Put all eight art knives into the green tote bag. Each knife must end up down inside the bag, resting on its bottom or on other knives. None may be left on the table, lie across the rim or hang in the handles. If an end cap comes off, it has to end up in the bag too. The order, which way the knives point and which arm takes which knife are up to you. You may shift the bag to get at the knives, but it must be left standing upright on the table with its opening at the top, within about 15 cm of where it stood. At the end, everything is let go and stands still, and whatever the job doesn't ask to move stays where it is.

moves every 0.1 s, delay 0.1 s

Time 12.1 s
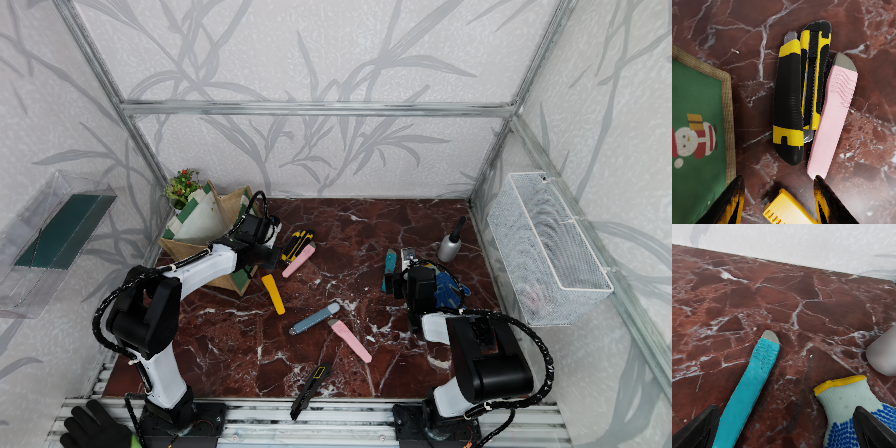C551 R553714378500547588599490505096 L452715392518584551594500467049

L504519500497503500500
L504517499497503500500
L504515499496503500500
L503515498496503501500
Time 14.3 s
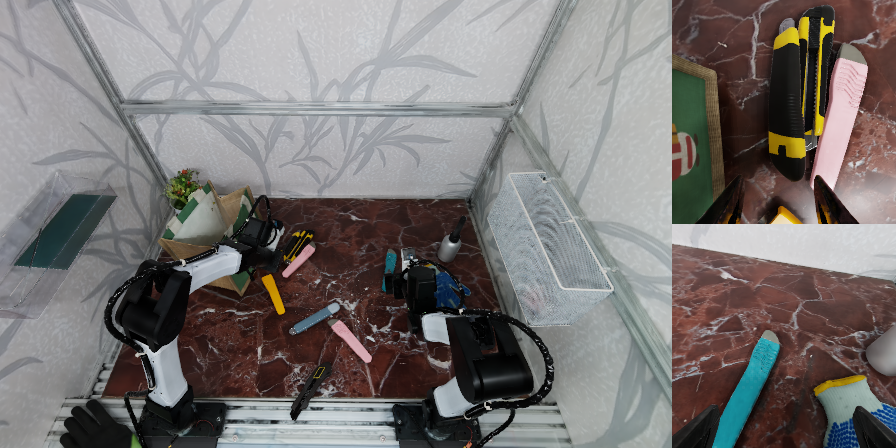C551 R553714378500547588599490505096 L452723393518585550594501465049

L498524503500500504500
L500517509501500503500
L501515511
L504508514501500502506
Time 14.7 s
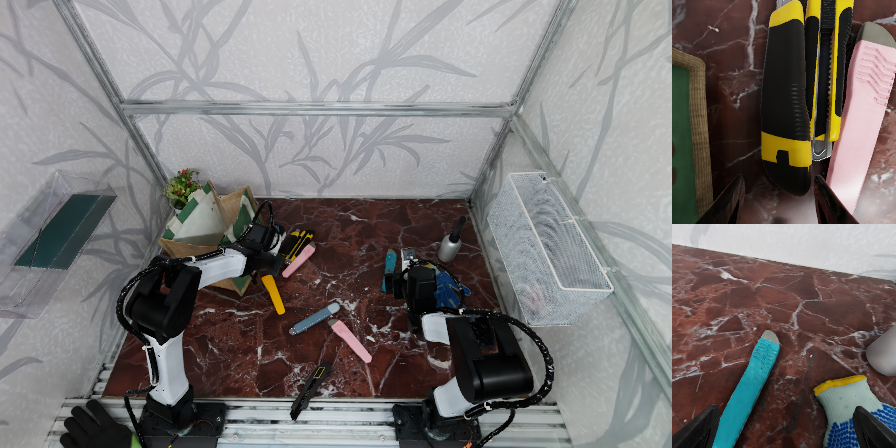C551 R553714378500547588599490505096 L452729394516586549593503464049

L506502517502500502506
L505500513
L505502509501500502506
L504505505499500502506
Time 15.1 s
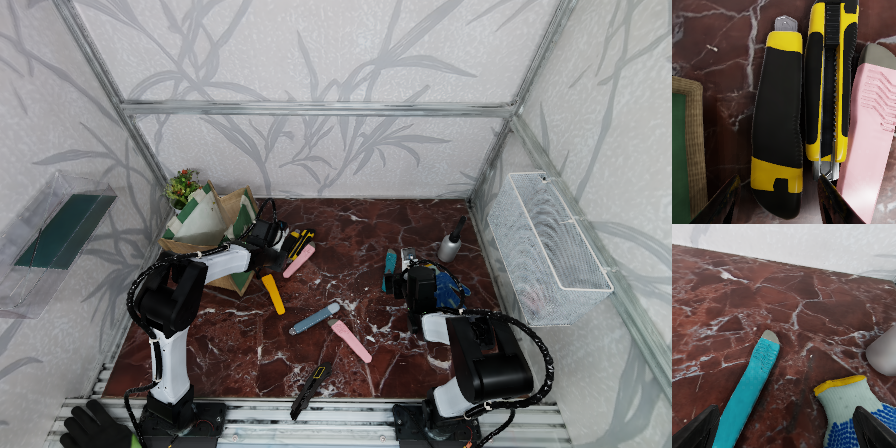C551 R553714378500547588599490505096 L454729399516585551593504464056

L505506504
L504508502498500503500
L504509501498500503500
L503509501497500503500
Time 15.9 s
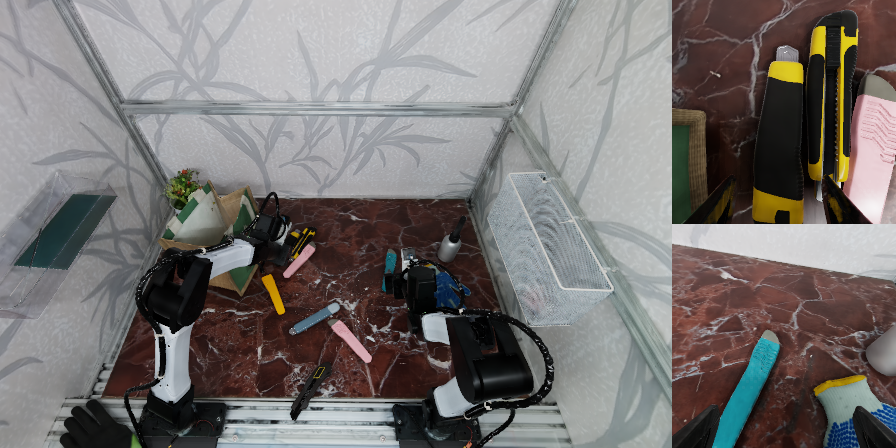C551 R553714378500547588599490505096 L456728404516584552593504465060

L500510494497500503500
L500510494497500503500
L500510494497500503500
L500510494497500503500
L500510494497500502500
L499510494497500502500
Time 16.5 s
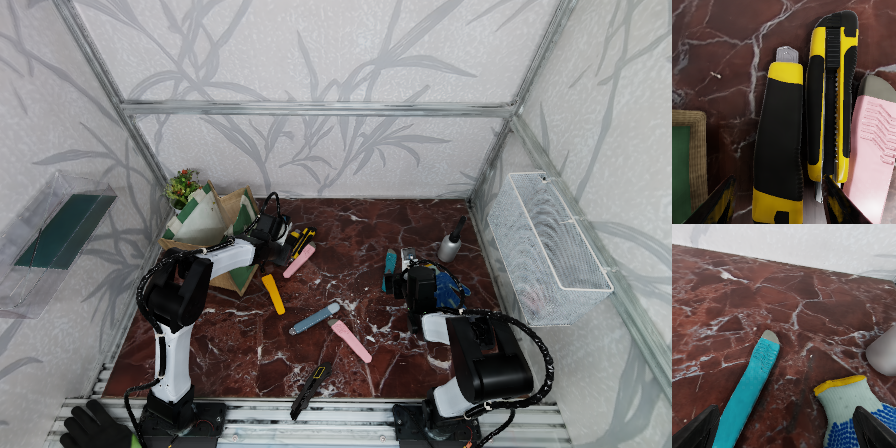C551 R553714378500547588599490505096 L456728405515584553593505465060

L499510494497500501500
L499510494497500501500
L499509494497500501500
L499509494497500501500
L496509496497500501500
L492509497497500501500
L492510497497500501492
L493512497497500501492
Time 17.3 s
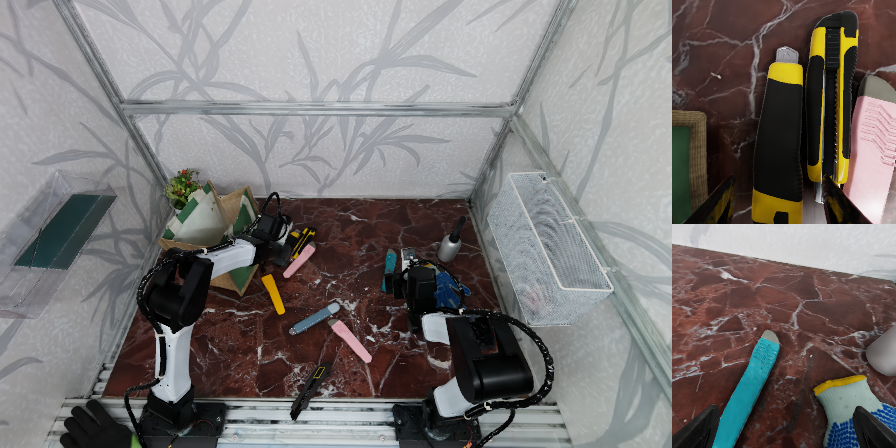C551 R553714378500547588599490505096 L456728405515584553593505465058

L494512497497500501489
L492512497497500502493
L491512497497500502479
L489512496497499503482
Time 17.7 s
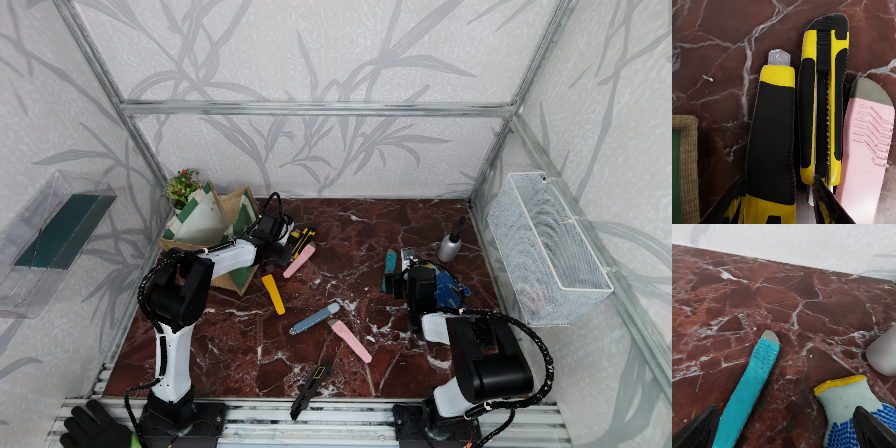C551 R553714378500547588599490505096 L458728405517583553593504463042

L488511496497499503490
L487511496497498503500
L488511496497498503500
L488511496497498503500
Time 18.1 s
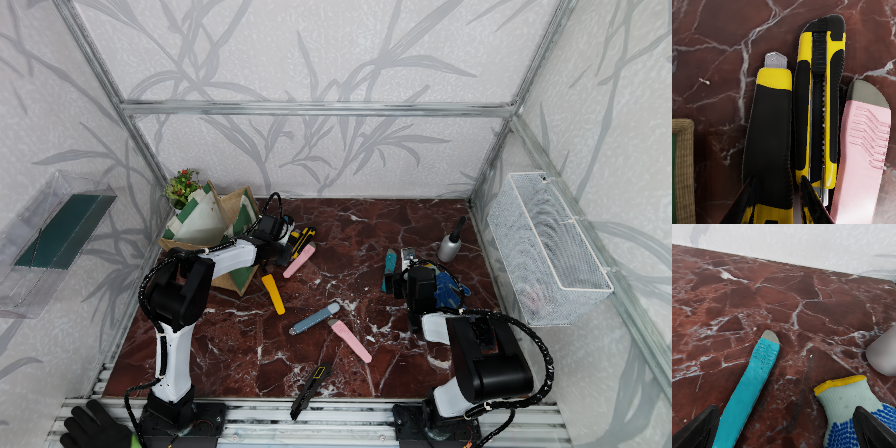C551 R553714378500547588599490505096 L458729405518583553593503463029

L490496494497498503500
L493481493497498503500
L497463491497498504500
L504444491498498503500
L506422493
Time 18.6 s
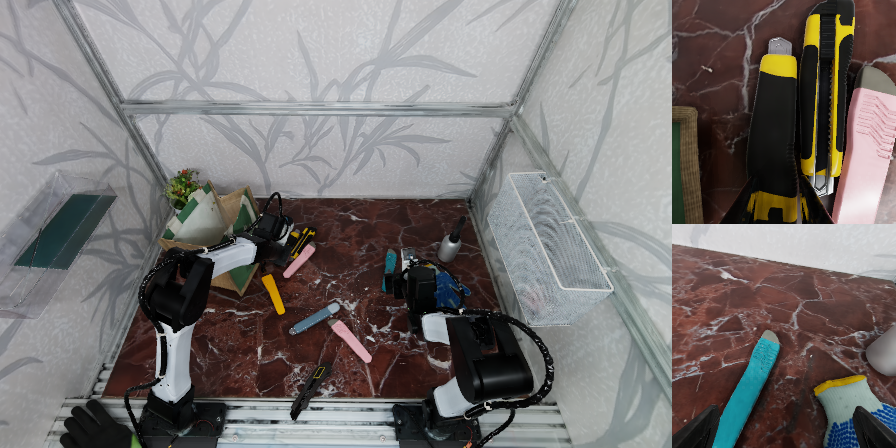C551 R553714378500547588599490505096 L456729402513587547593506464029

L509423501506499497500
L507430507510499495500
L504423507510498495500
L502412506509499496500
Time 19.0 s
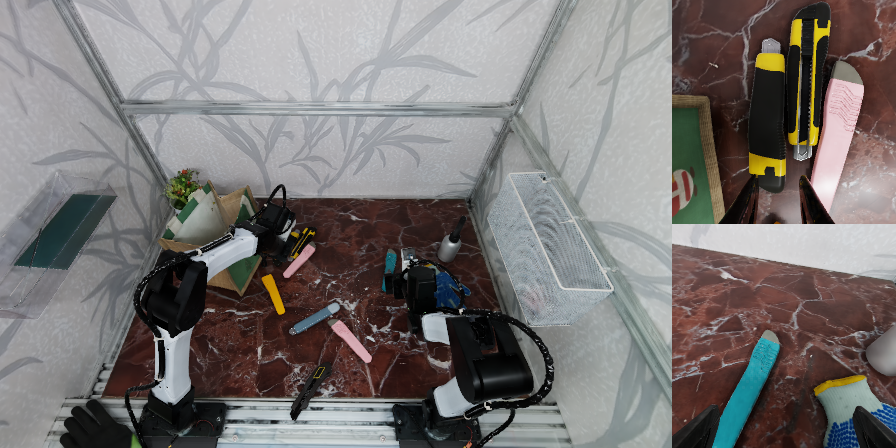C551 R553714378500547588599490505096 L458720399510590542592508462029

L503416509510498495500
L502429509512498494500
L498426503510499495500
L491415501508500496500
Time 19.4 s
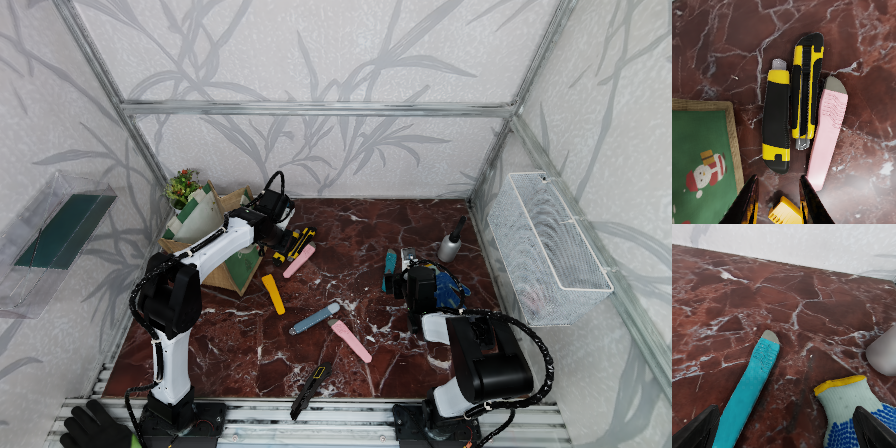C551 R553714378500547588599490505096 L457708399509590542592508462029

L494418505510500495500
L490411503511501495500
L476416495508502496500
L479427496507502496500
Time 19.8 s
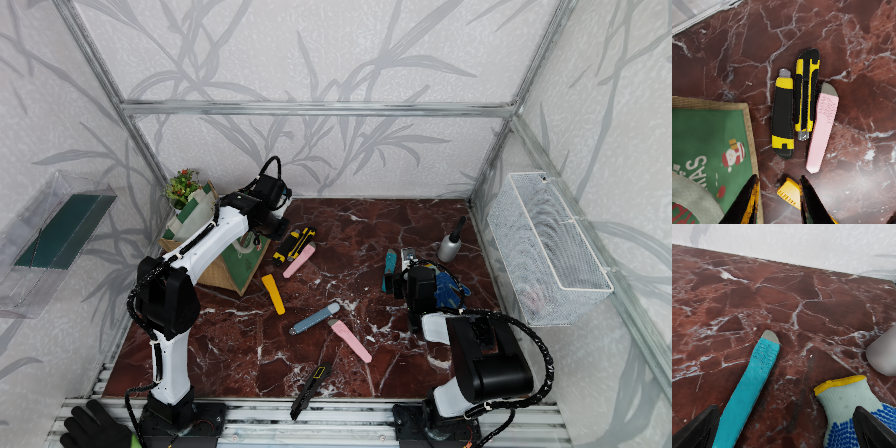C551 R553714378500547588599490505096 L456693400509590542592509462029

L474421495508502496500
L468425488507504496500
L476435490508504495500
L469438487507505496500
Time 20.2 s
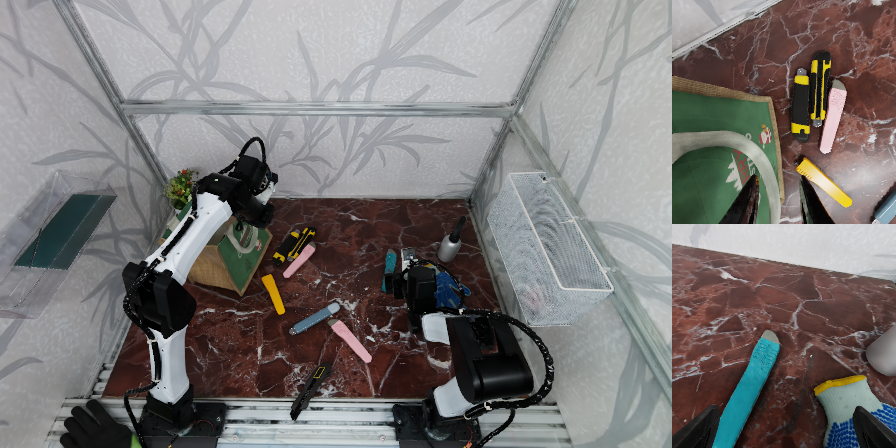C551 R553714378500547588599490505096 L447679399508590542592510462029

L467443484507506496500
L464439484508507496500
L464443483509507496500
L475447485510506496500
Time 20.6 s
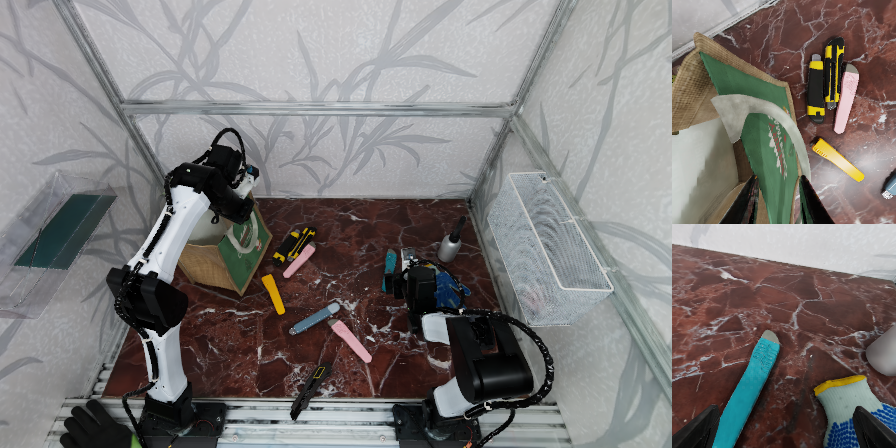C551 R553714378500547588599490505096 L435673396508592538591509459029

L481451485510507496500
L485453487511507496500
L484455489511506496500
L484455490512505496500
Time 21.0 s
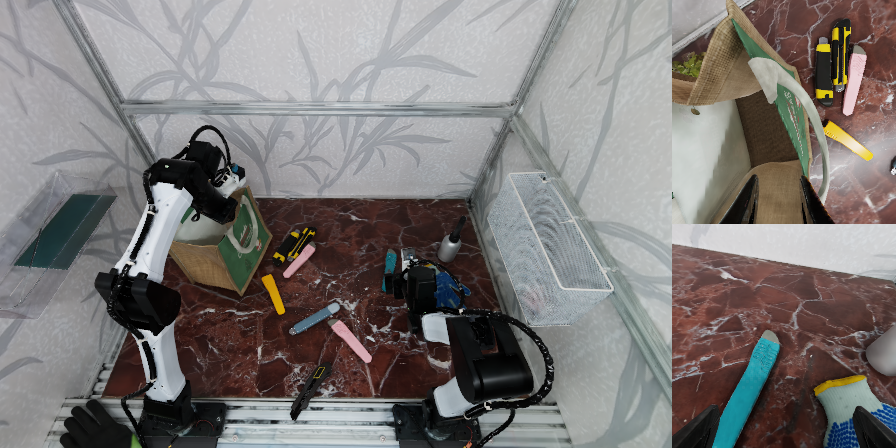C551 R553714378500547588599490505096 L427671393508594534589508455029

L488455492513505496500
L492456493513504496500
L495456494514504496500
L495456494514503496500
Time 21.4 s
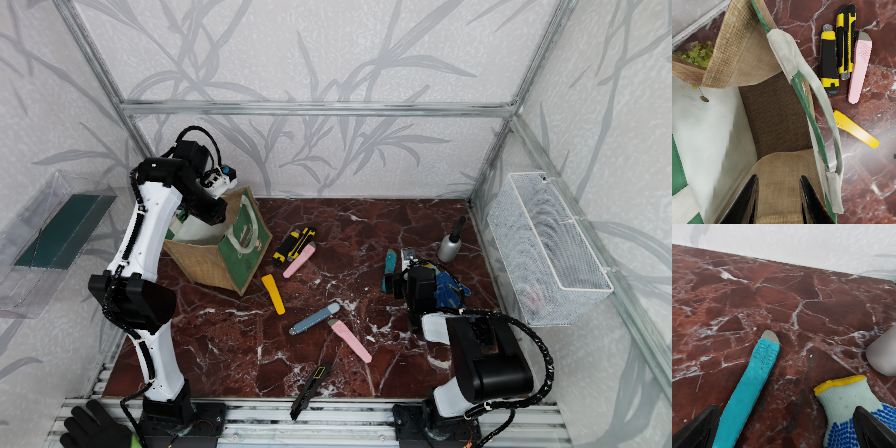C551 R553714378500547588599490505096 L422670391509594532588508452029

L494457495514503496500
L493457495514503496500
L496457496514502496500
L499458497514502496500
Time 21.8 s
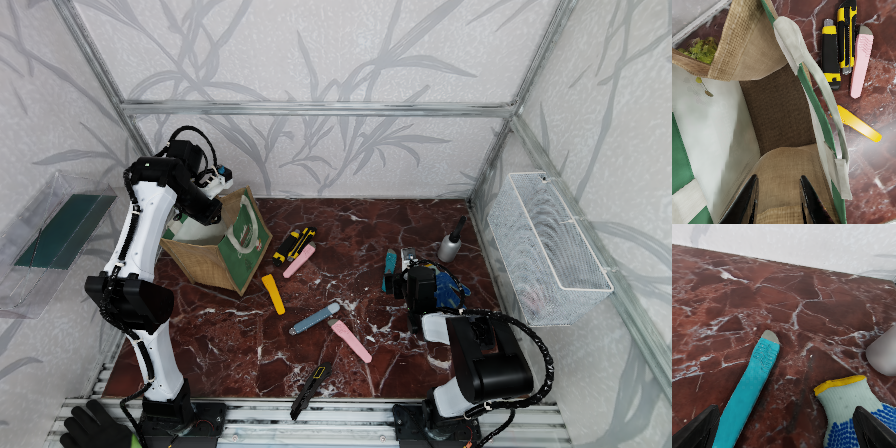C551 R553714378500547588599490505096 L419669390509595531587507451029

L502459497514502496500
L503460498514501496500
L502461498514501496500
L502461499514501496500
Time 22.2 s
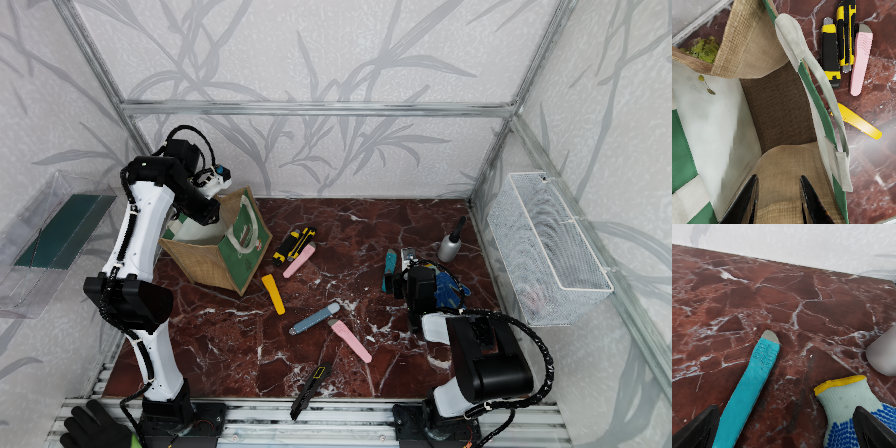C551 R553714378500547588599490505096 L419669390510595531586507450029

L502463499514501496500
L501470500511500497500
L501483501507500499500
L501497504
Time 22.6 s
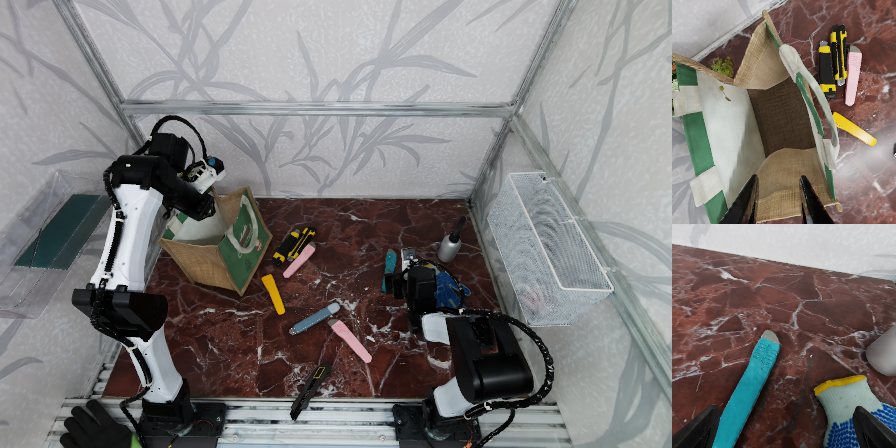C551 R553714378500547588599490505096 L419658389513590542586510451029

L500506504
L500508503
L500508502
L500508501
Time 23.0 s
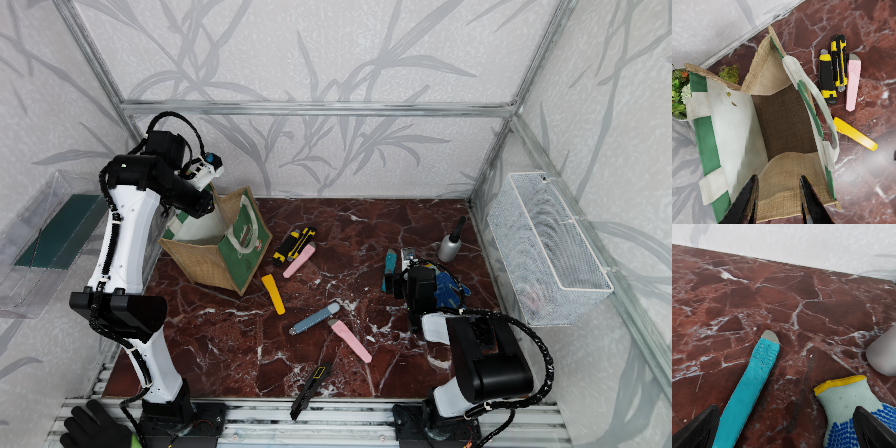C551 R553714378500547588599490505096 L419657389514589544586511451029

L500508501
L500508501
L500507501
L500505501
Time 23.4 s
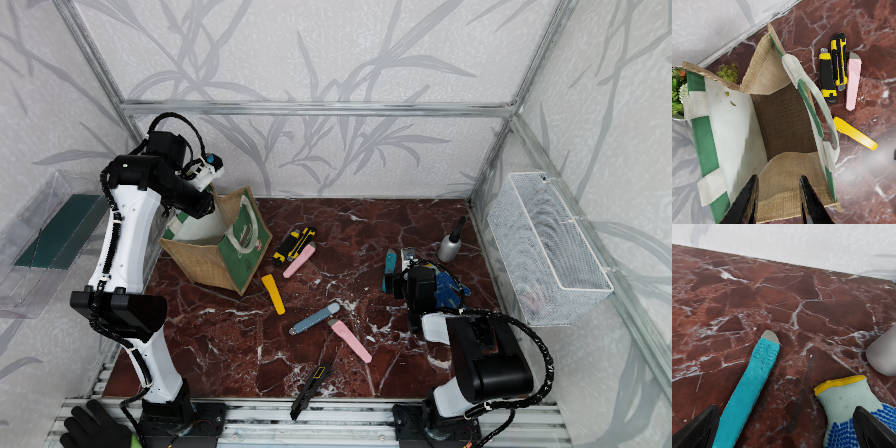C551 R553714378500547588599490505096 L419658390514589543586511451029

hold
hold
hold
hold
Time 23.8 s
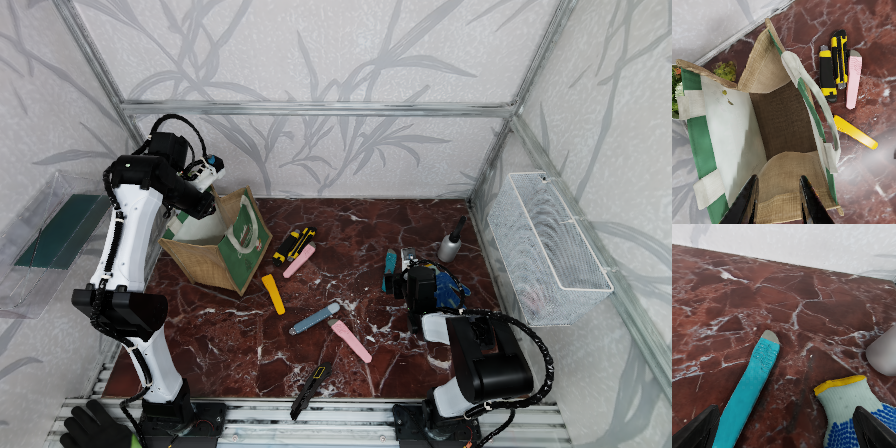C551 R553714378500547588599490505096 L419659390513590542586510451029

L512503495
L526508490501500499500
L537511486
L541502485506500498500
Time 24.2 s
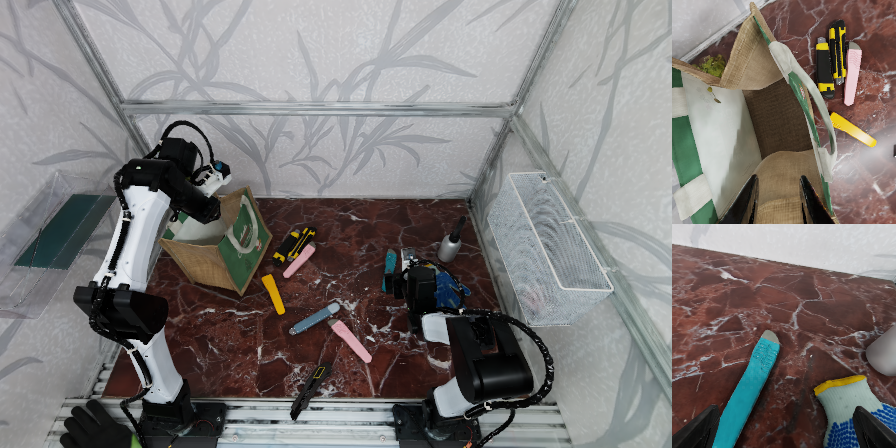C551 R553714378500547588599490505096 L423665388513592537586509449029

L538493488509498497500
L535496491509497497506
L533502492508497496506
L533509493507497496500
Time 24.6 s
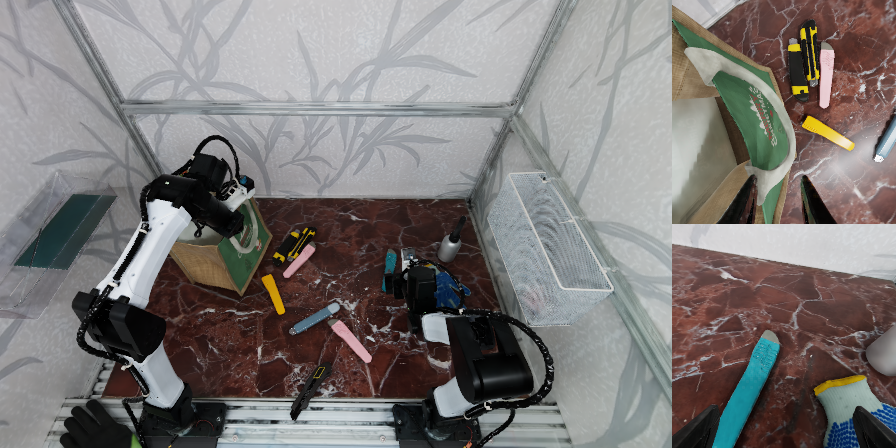C551 R553714378500547588599490505096 L437670382515591538584508447032

L530514495507497496506
L528515498508497495506
L526516501508497494500
L523518504508498493505
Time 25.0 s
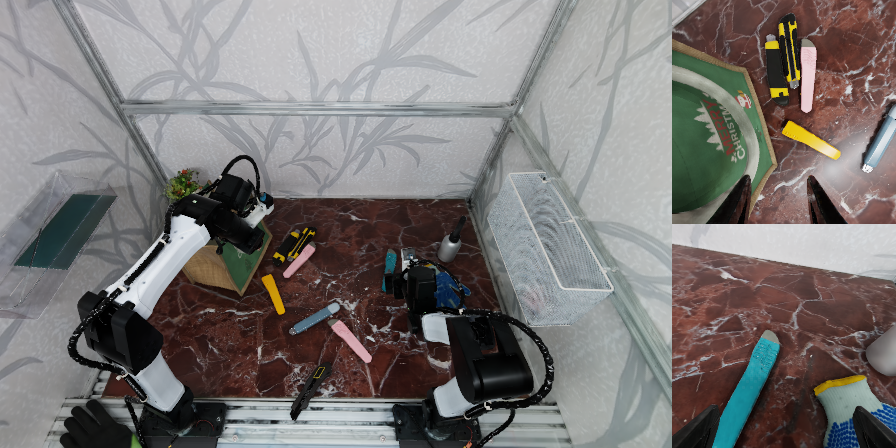C551 R553714378500547588599490505096 L447681378516591537584507446039

L521519507508499492505
L519521509508499492500
L514508509508499493500
L514508511508500492506
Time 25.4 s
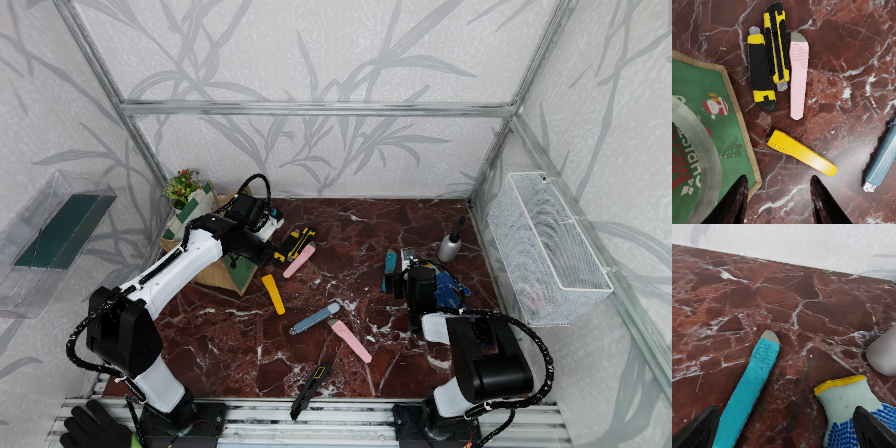C551 R553714378500547588599490505096 L452693378518591538584505446044

L515513512508501492506
L516525510506502492500
L514517508504502493500
L516519512504502493500
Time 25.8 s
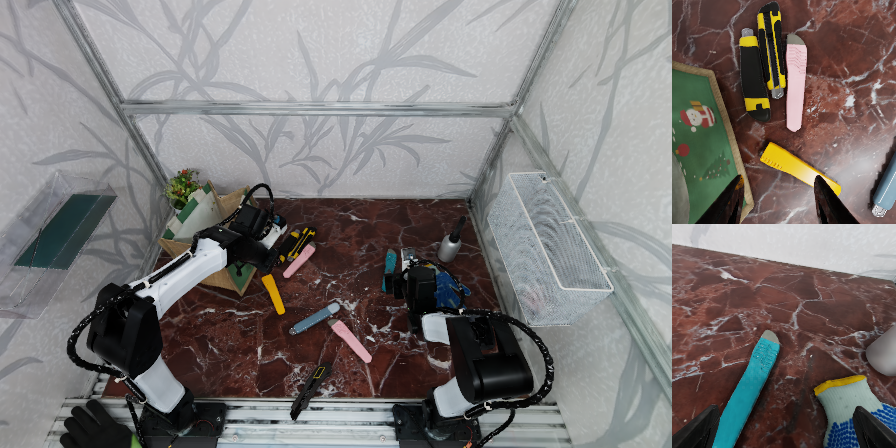C551 R553714378500547588599490505096 L455701380522589541584504446049

L516523515504502493500
L515531513502502494500
L513527510501502495500
L513519510502501495500
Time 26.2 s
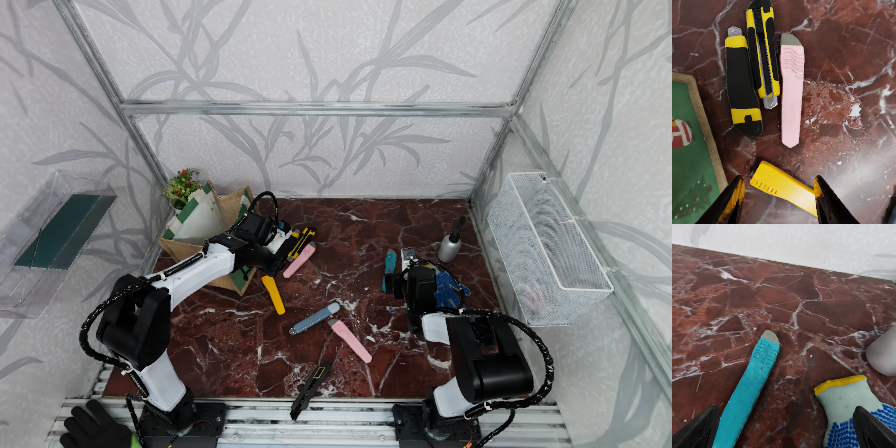C551 R553714378500547588599490505096 L457711382525588541583502445049

L512512511503501495500
L511511510503501495500
L510512508502501496500
L508511505501501497500
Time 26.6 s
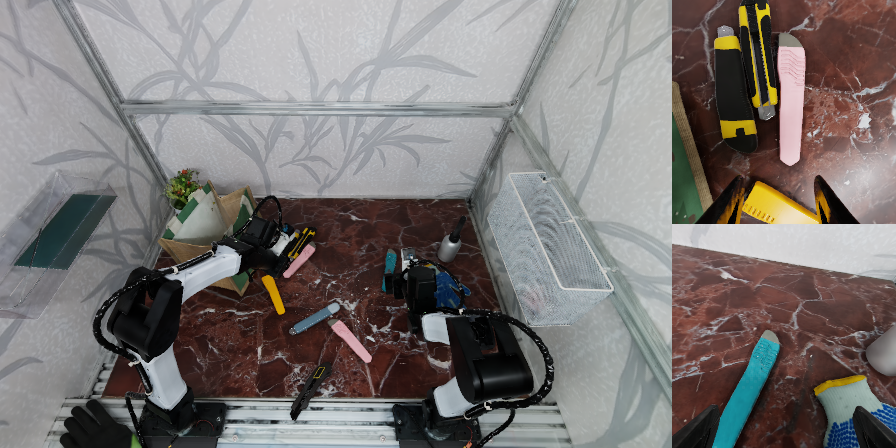C551 R553714378500547588599490505096 L459716385527587542583501445049

L508508505501501497500
L508507504501501497500
L508507503501501497500
L507508502
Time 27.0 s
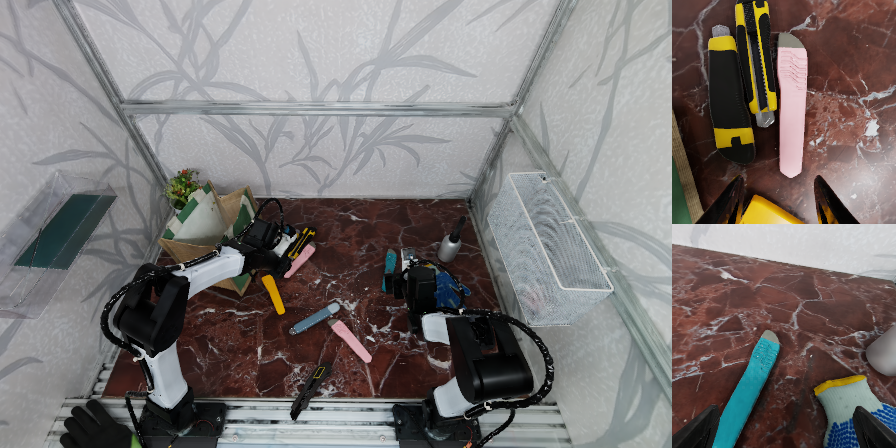C551 R553714378500547588599490505096 L460719387527586543583501444049

L507507501
L506505500
L506502500
L505501499
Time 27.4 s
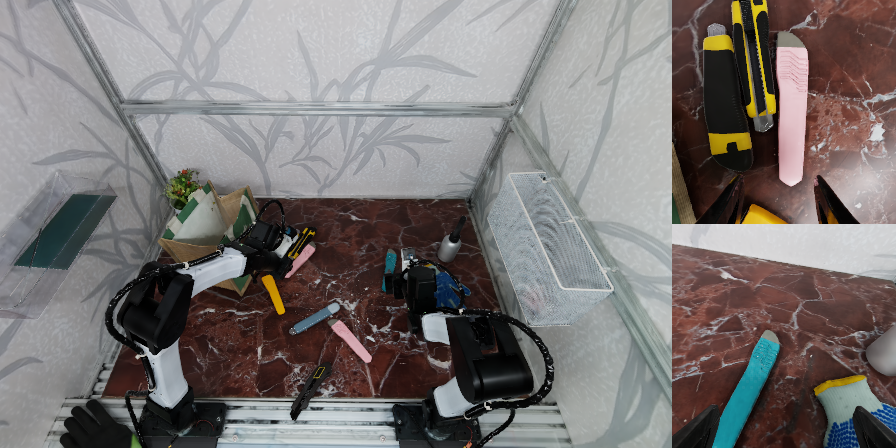C551 R553714378500547588599490505096 L461721388528586543583501444049

L505501499
L505501499
L504501498
L503501498
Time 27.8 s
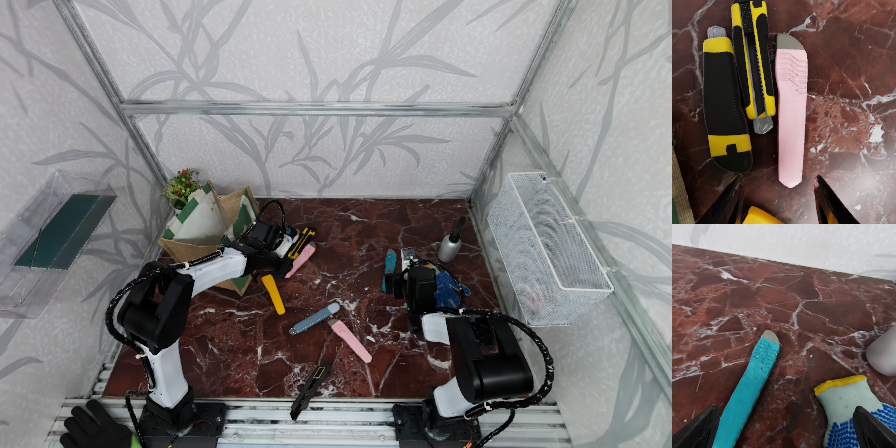C551 R553714378500547588599490505096 L461721388528585543583501444049

L502501499
L502500499
hold
hold
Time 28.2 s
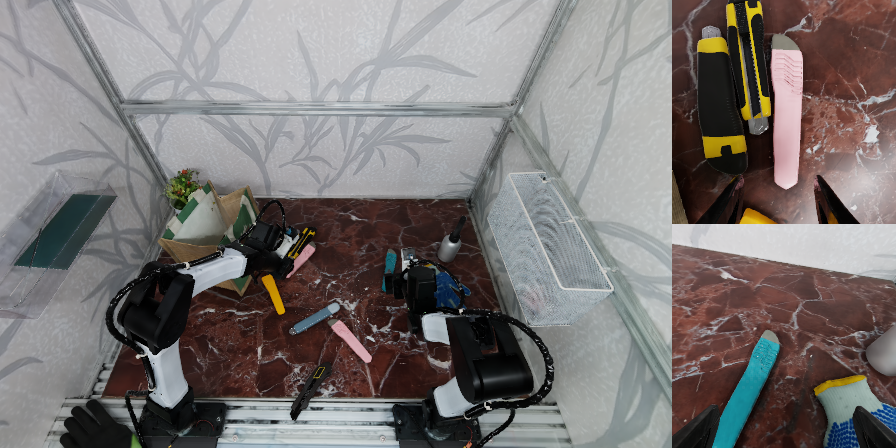C551 R553714378500547588599490505096 L462722387530585543583499444049

hold
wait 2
L503511506499500500500
L508523511498501500500
L508528511
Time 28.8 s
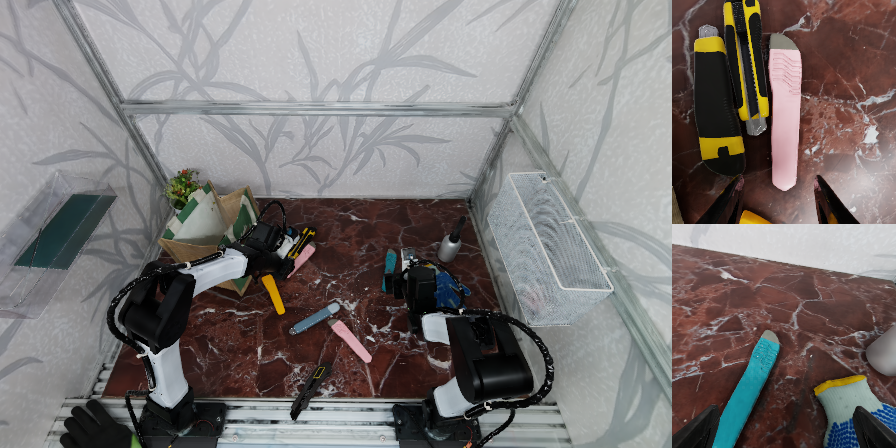C551 R553714378500547588599490505096 L462724387530586542583499444049

L508521512
L508505512503501498500
L507498512505501497500
L506497509504500498481
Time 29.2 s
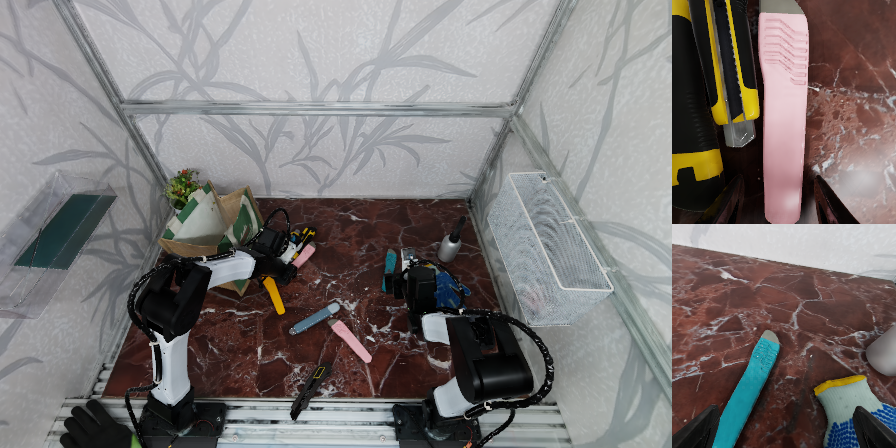C551 R553714378500547588599490505096 L463733388529587539582498443049

L504497507503500498481
L503497505502500499490
L502498503
L501499503
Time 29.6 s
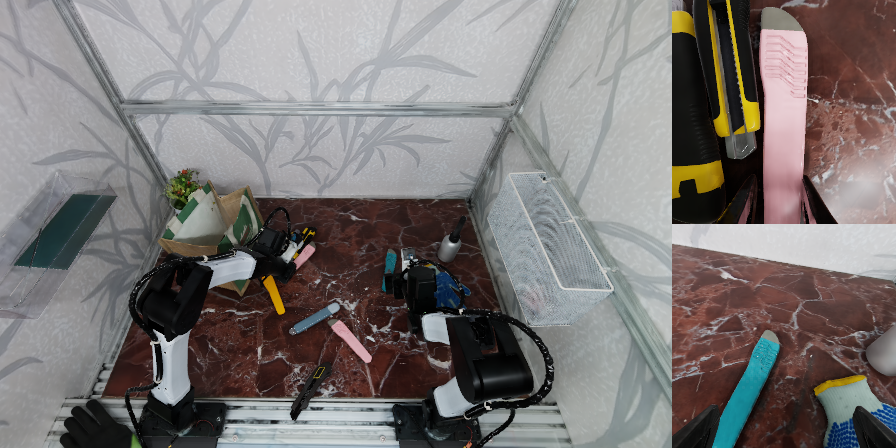C551 R553714378500547588599490505096 L464733390530586541582498443031

L501499502
L501499502500500500484
L501499502500500500484
L501498502500500500489
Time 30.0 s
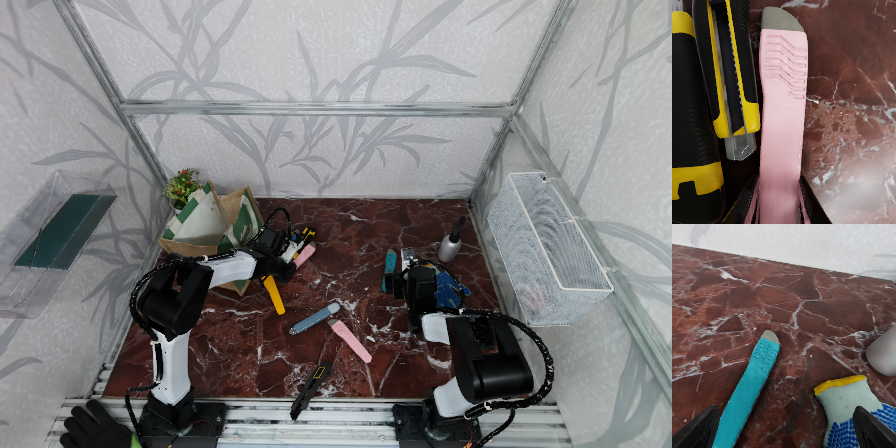C551 R553714378500547588599490505096 L464733390531586541582498443026

L501498502500500500490
L501498502500500500490
L500484501
L500470500
L499449500
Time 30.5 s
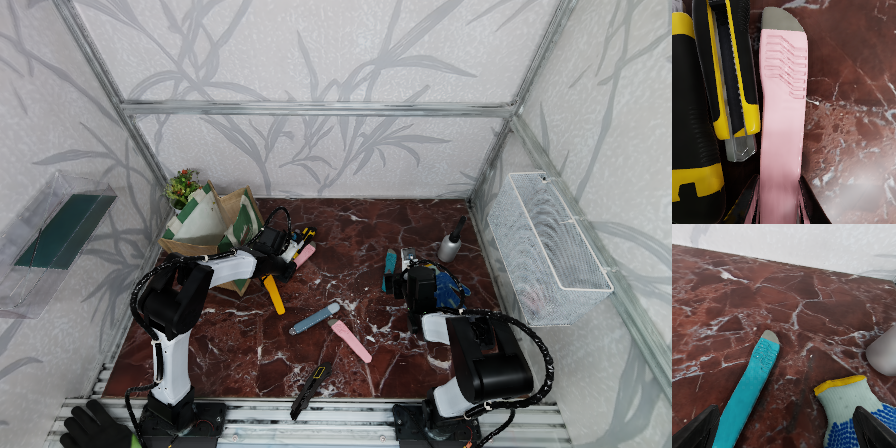C551 R553714378500547588599490505096 L465732390530587540582498443026

L497430500
L494414499504499498490
L490409498505498498490
L485415494504497499490
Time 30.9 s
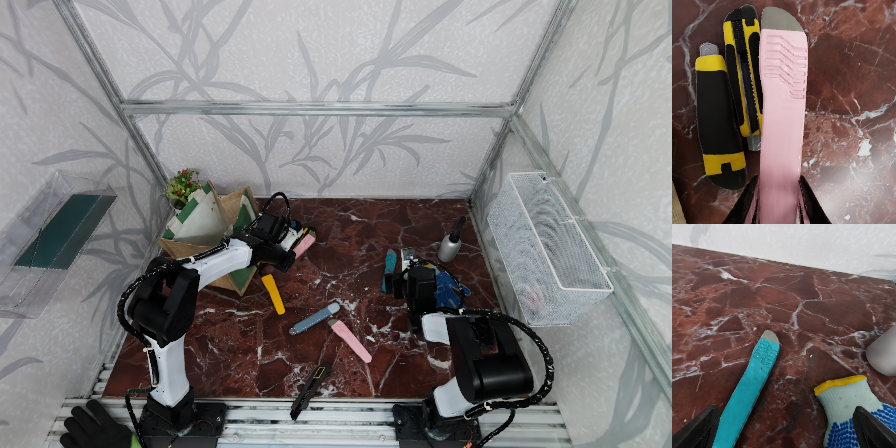C551 R553714378500547588599490505096 L465716391531586541582498443026

L479423491501497500490
L472428489500496501490
L466429489500495502490
L461430487500495502490
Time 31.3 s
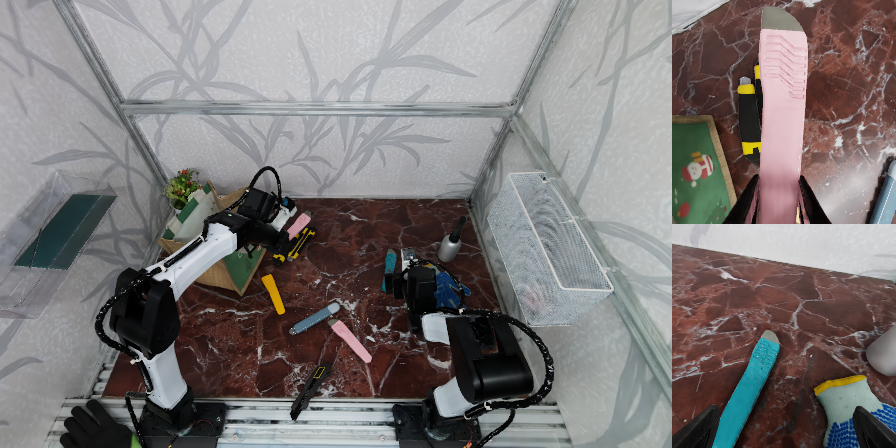C551 R553714378500547588599490505096 L462693392531584544584498445026

L458431485500496502490
L451438483500497503490
L446444481499498503490
L447456480498500503490
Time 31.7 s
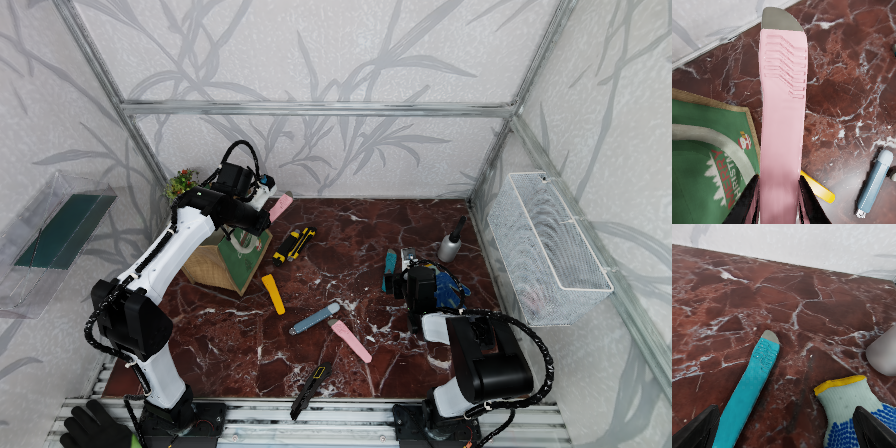C551 R553714378500547588599490505096 L450674392527584547587499451026

L450465481498501503490
L458473481497502503490
L472480482498503502490
L477485485498504502490
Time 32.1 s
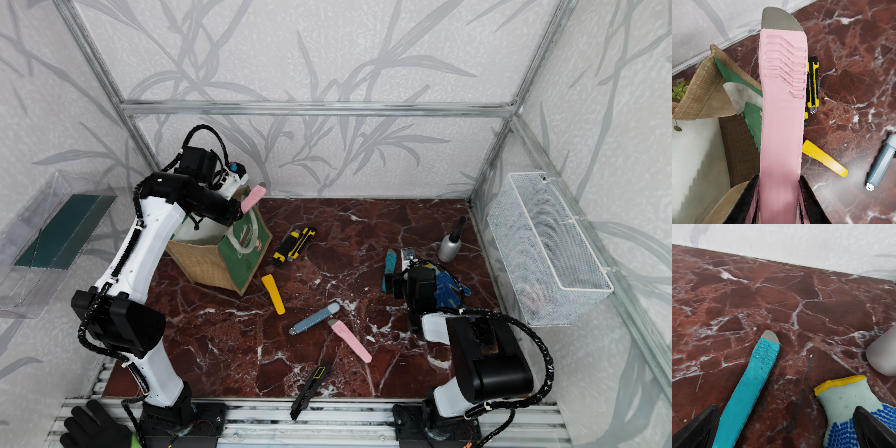C551 R553714378500547588599490505096 L435664390523586546589501454026

L479492487497504502490
L478493490497503502490
L480494493498502502490
L484497494498502502490
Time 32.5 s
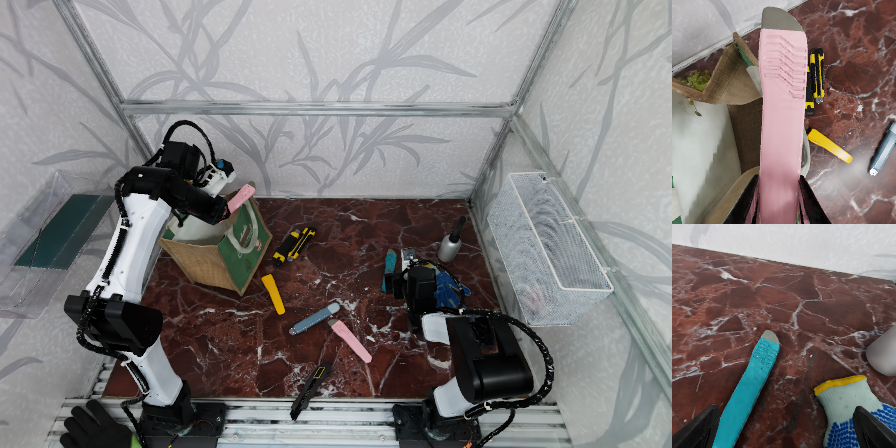C551 R553714378500547588599490505096 L428661388522587544588501453026

L487498493498503502490
L488497494499502501490
L488496495499502501490
L488496496
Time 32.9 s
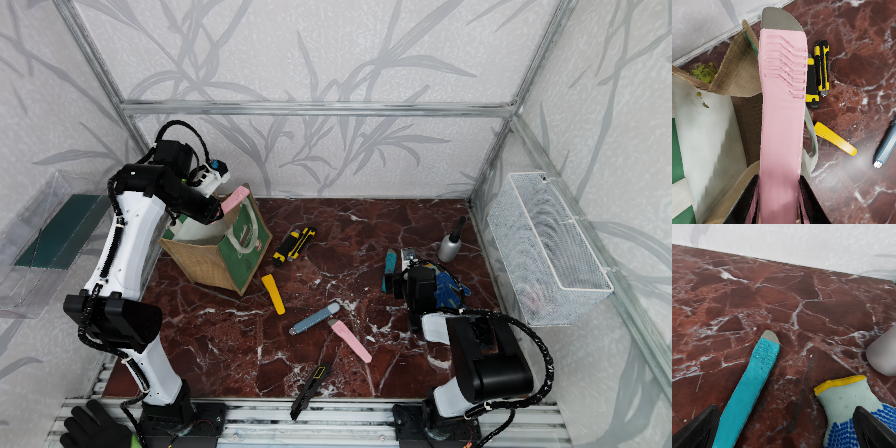C551 R553714378500547588599490505096 L424661387521588542588501453026

L489495496
L492496496
L495497496
L497497497
